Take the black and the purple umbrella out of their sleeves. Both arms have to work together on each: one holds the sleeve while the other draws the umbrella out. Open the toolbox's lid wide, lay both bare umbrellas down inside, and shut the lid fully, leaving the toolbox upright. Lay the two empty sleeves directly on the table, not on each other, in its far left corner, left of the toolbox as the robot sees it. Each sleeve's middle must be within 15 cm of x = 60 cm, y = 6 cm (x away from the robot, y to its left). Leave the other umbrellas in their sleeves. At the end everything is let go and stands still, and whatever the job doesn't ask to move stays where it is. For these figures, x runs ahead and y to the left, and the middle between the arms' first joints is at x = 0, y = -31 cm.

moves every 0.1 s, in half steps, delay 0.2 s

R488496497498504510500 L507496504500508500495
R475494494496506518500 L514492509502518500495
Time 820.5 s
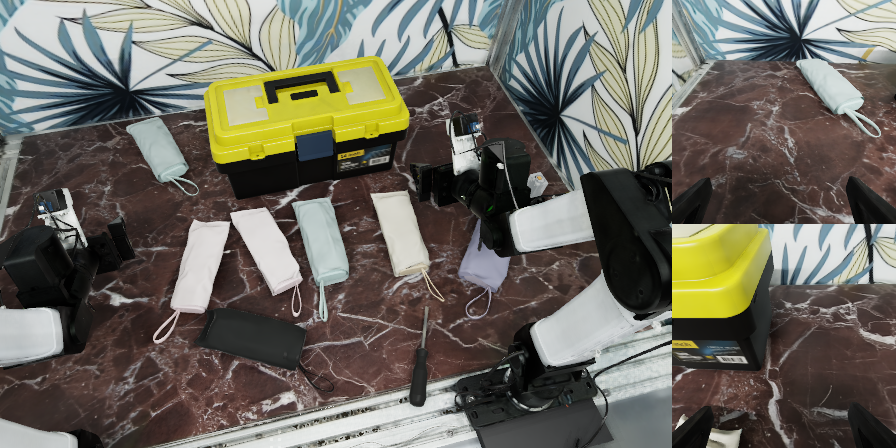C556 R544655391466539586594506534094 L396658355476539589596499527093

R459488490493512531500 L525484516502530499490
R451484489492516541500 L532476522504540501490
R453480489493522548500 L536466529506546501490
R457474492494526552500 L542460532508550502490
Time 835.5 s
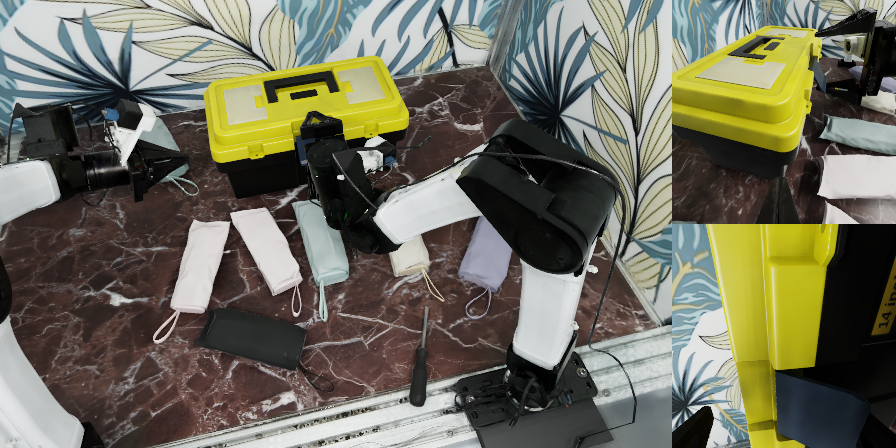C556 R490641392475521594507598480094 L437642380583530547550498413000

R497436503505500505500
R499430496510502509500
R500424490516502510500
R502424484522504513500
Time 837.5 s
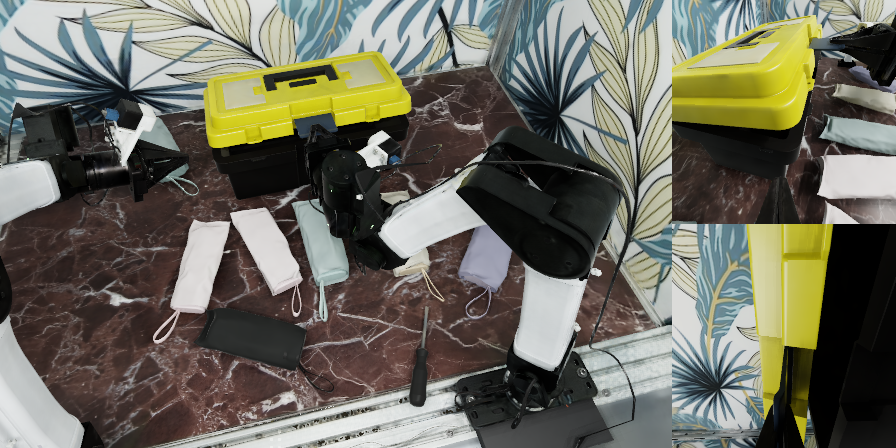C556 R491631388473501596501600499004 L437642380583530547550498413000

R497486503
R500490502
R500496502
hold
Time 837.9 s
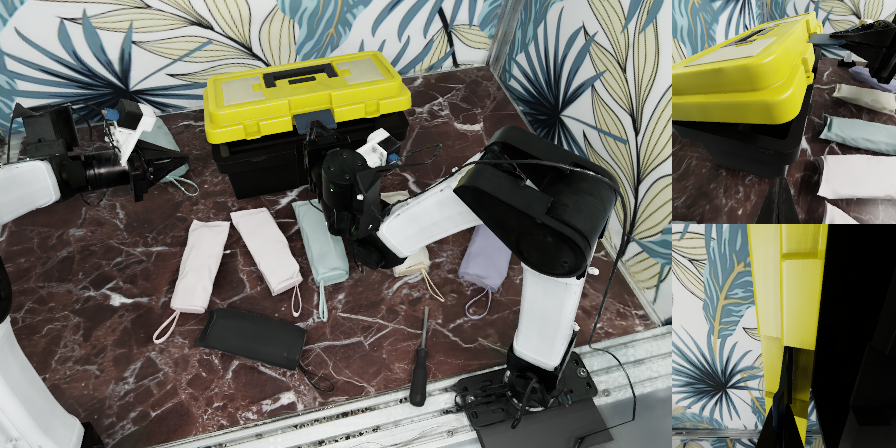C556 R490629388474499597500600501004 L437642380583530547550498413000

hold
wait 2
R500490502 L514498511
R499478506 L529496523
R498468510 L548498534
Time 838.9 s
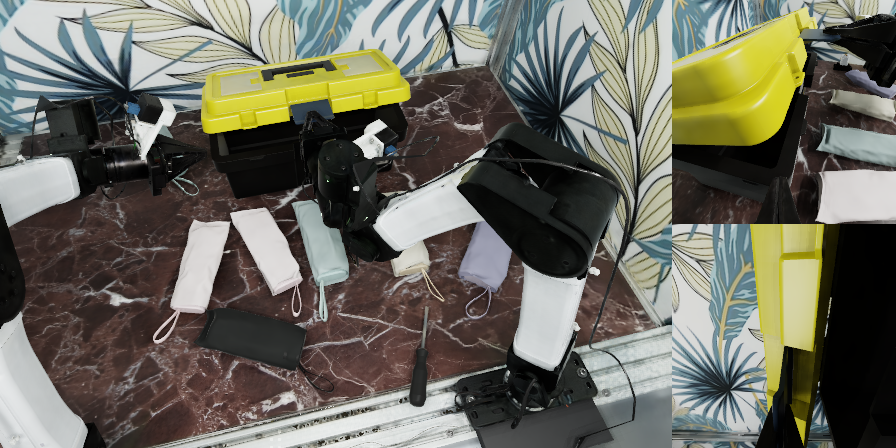C556 R489624391475498597500600502004 L447642383585530544547497412000

R500460518495496497497 L500528525503492503500
R499462520495496497497 L492536515503494503500
R499462522493496496497 L490544508501494502500
R498460528493496496497 L491538504
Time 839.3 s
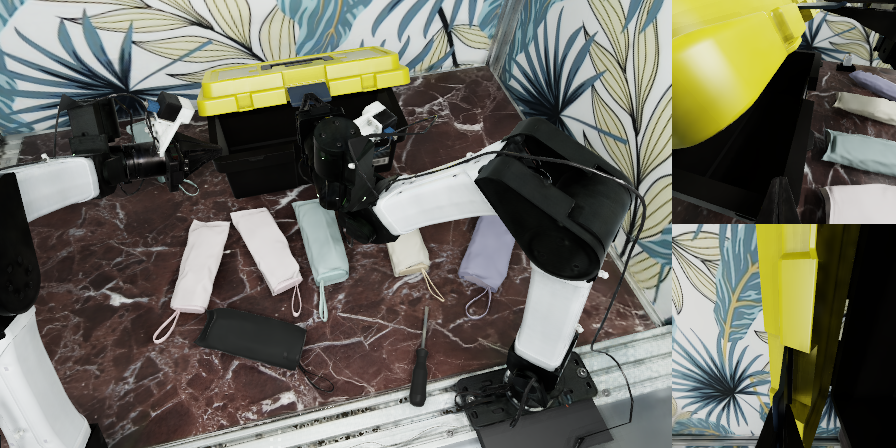C556 R488618395475498597500600502004 L449645387585529545547498412000

R495460532493496496497 L492536500496494501500
R494462536493496496497 L494536501493494503500
R493462539493496496497 L494536499491494502500
R489464545493496496497 L494536499489494502500
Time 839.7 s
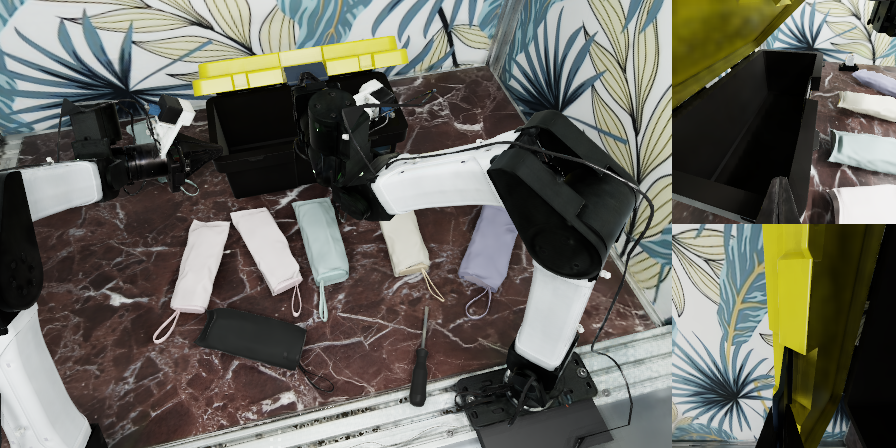C556 R487611401475500597500600500004 L449645387585527546547501412000

R487466548495496497497 L494536499489494502500
R485470548495496497497 L495536497489494502500
R485474548495496497497 L495534497489496502500
R485478548493496496497 L495534497489496502500
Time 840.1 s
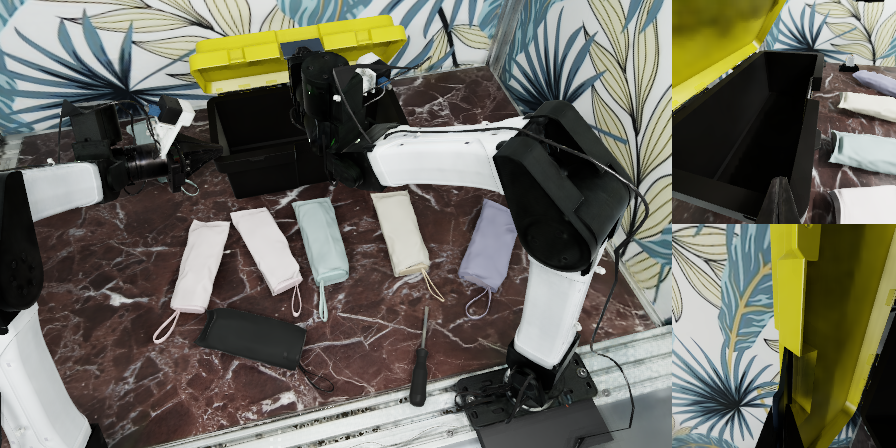C556 R485606409476502597501600498004 L449645387585526546547502412000

R484480550493496496497 L495534495487496501500
R482484549493496496497 L495532495487496501500
R482488549493494496497 L495534495487496503500
R486494532493494496497 L497534495487496503500
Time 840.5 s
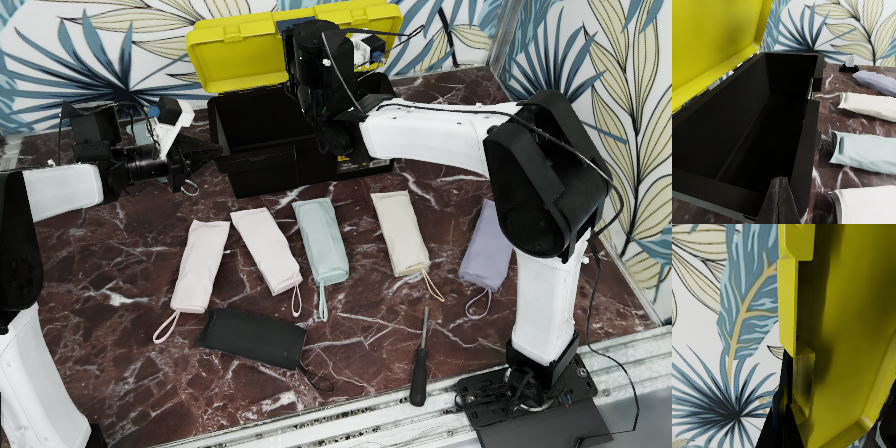C556 R483603417476504597501600496004 L449645387585526546547503412000

R487496530492494498497 L497532495487496503500
R489498528493496496497 L497532497487496503500
R488498532494496499497 L497532497487496501500
R491500522496496499497 L497532497487496501500
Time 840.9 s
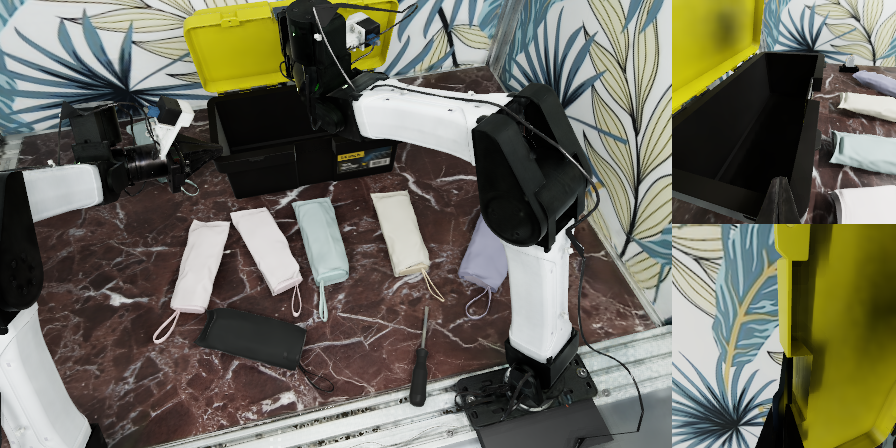C556 R482601423476506597502600494004 L449645387585526546547503412000

R490502516496494499497 L497532497487496501500
R491502514494494499497 L497532495487496503500
R490502516495496497497 L497532495487496503500
R490502516495496497497 L497532497487496503500
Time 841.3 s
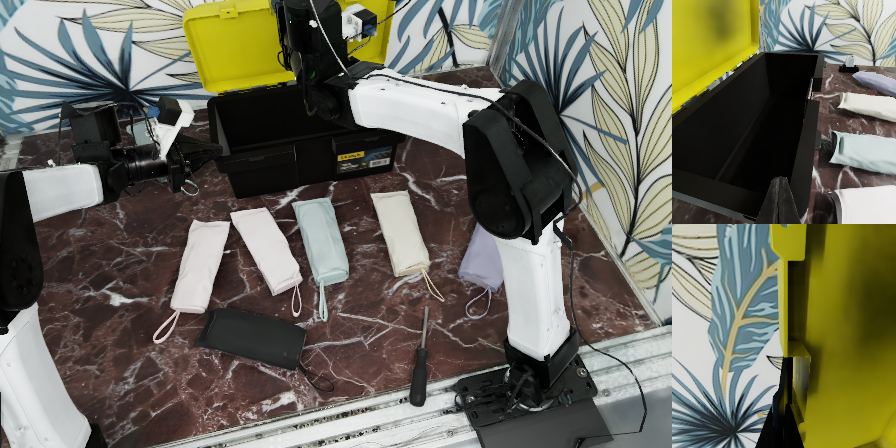C556 R481601426476507597502600493004 L449645387585526546547503412000

R490502516496496499497 L497532497487496503500
R491502514496496499497 L497532497487496503500
R492502508 L497530497487496503500
R493502503 L497532497487496503500
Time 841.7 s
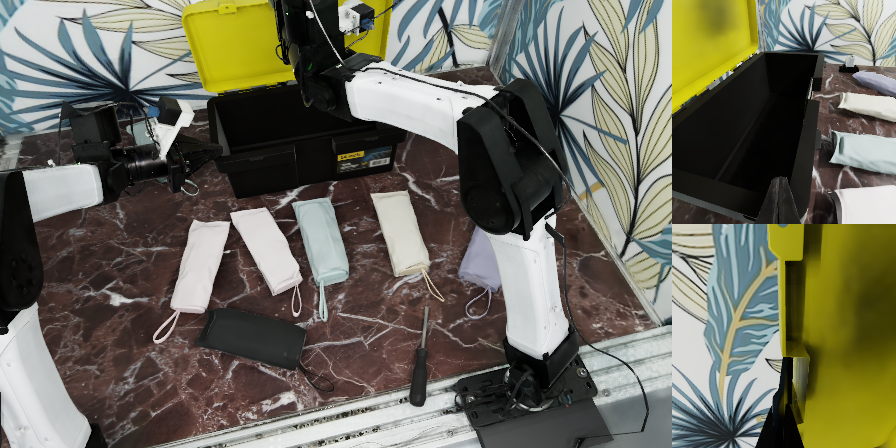C556 R480601429476508597503600492004 L449645387585526546547503412000

R494504499 L497530497487496503500
R494502499 L497530497487496503500
R496502499 L497530497487496503500
R496502499 L497530497487496503500
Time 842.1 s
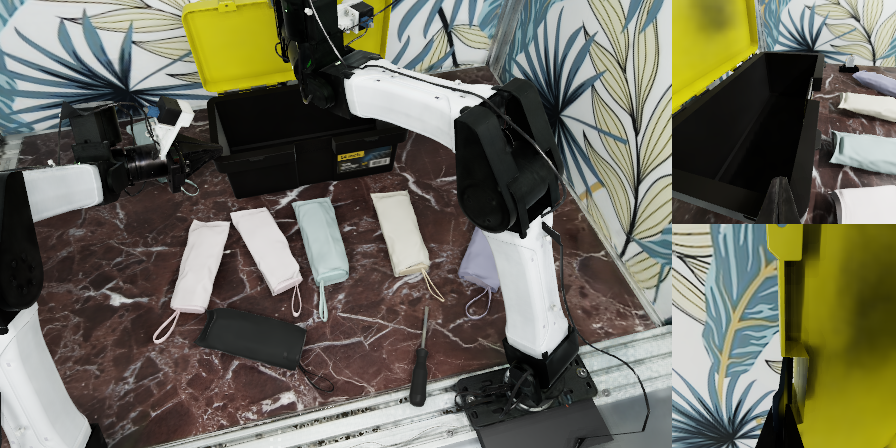C556 R480601430476509597503600492004 L449645387585526546547503412000

R496502499 L497530497487496503500
R496504499 L497530497487496503500
R496502499 L497530497487496503500
R496502499 L497532497487496503500
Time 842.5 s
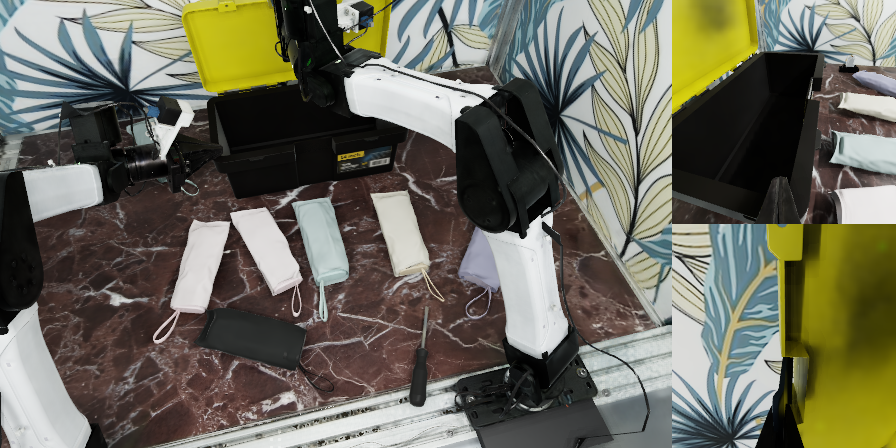C556 R480601430476509597503600491004 L449645387585526546547503412000

R497502497 L497530497487496503500
R497502497 L497530497487496503500
L495530497487496503500
L495530497487496503500
R499502498500498498527 L497530497487496503500
R498502500500498498527 L497530497487496503500
R500502500500500500520 L495532497487496503500
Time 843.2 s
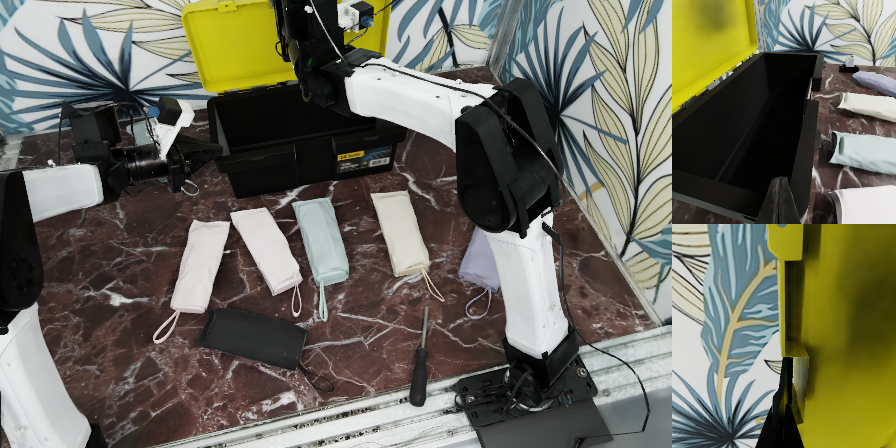C556 R480601430475509596504600491010 L449645387585526546547503412000

R506502501 L495530497487496503500
R506502501499504506500 L495530497487496503500
R506504501497504505500 L495530497487496503500
R511502480497504505500 L495530497487496503500
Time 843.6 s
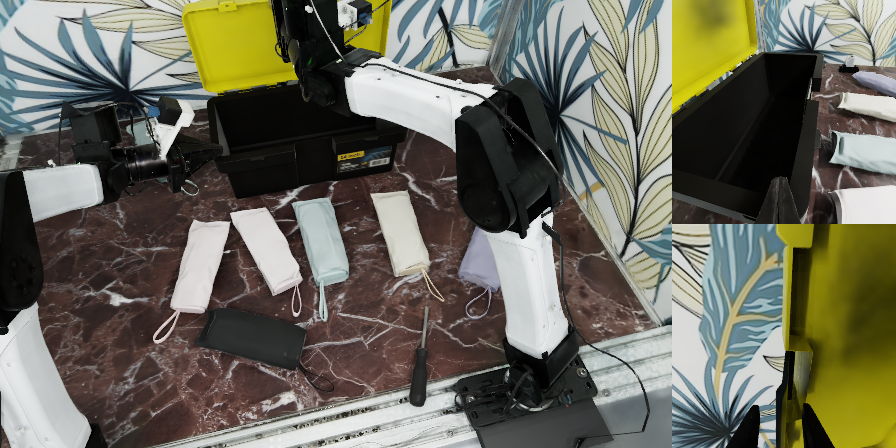C556 R479601430473509596506600492030 L449645387585526546547503412000

R515500460 L497532497487496503500
R524500434498502501506 L493516494487496503500
R528486414502502500506 L489500493487496503500
R526470424505502503500 L489496493487496503500
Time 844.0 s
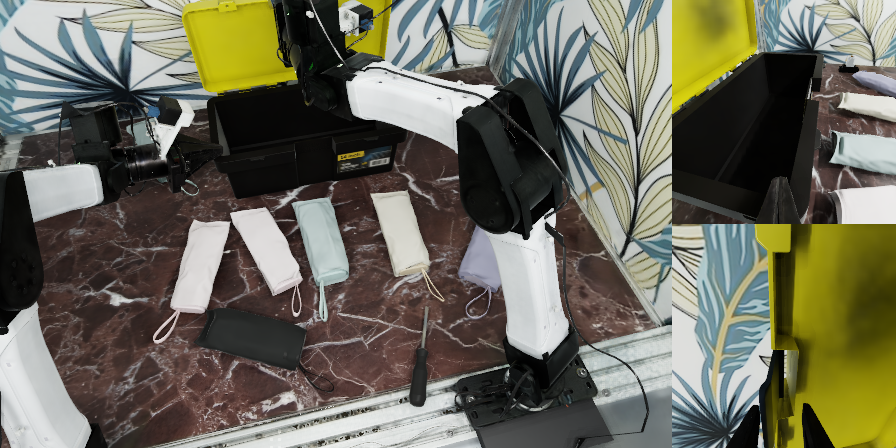C556 R480604426473512596506599489033 L449645387585526546547503412000

R524476425507496497510 L475482484489498502500
R526492424507490489510 L462468477491498502500
R525510422504488482505 L453456473493498503500
R516514415505480477510 L439454463498498501511
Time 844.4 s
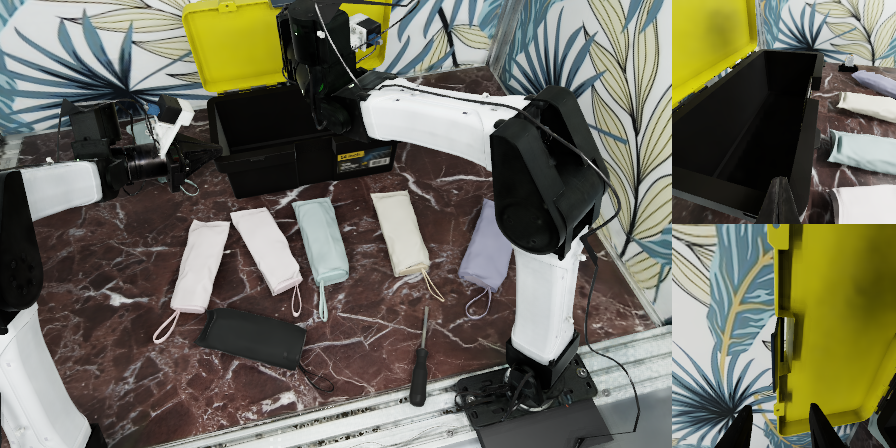C556 R484603412470511595508599491045 L447645386585529545548498412000

R508512412506474475510 L428452456501500502511
R507514419506474475506 L434442458510504500508
R505516419506472473510 L448426459518508500522
R504520415507470471510 L464414463525512498522
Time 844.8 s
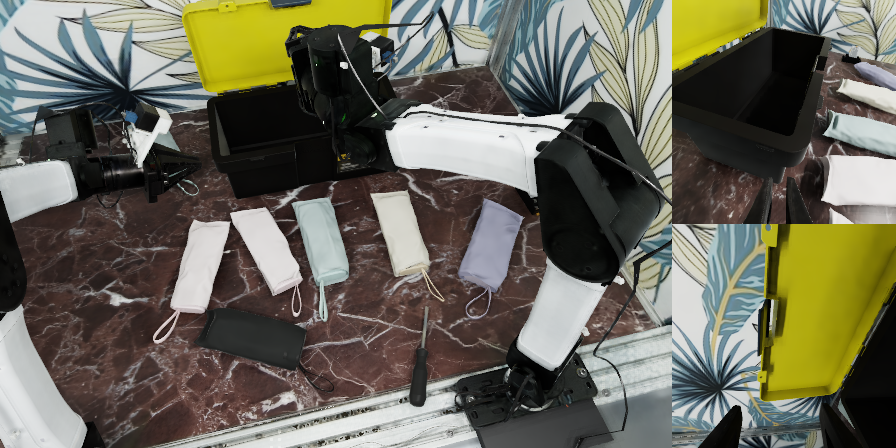C556 R486605401463514592519598493055 L435650381581535546553488416010

R504524421504472472506 L478408470527512498512
R503528418505470470507 L477408476530512497522
R505536417504468466507 L474408478530512497522
R504542429501472469500 L479408483530512497512
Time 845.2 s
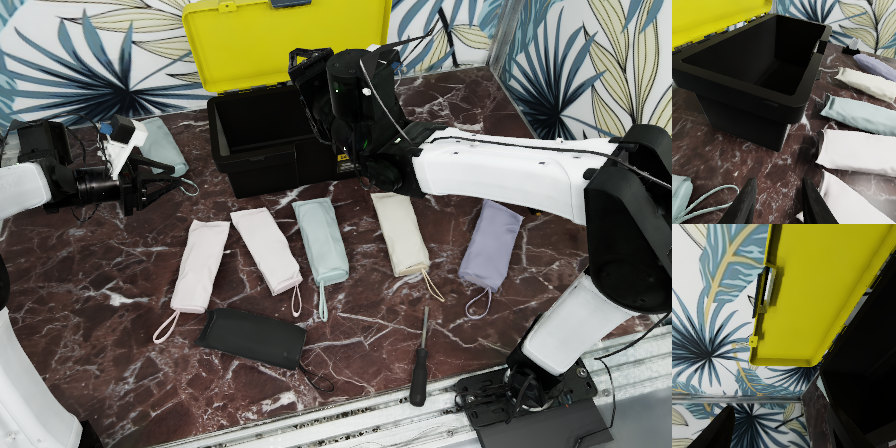C556 R486607388451516586531595501069 L429651376581537545553487416047

R503550425500470465500 L475406484530510497522
R502556420501466461500 L471408483530510497521
R503552435500474467500 L480410487530510497511
R503554435500470463505 L476412488530508497520
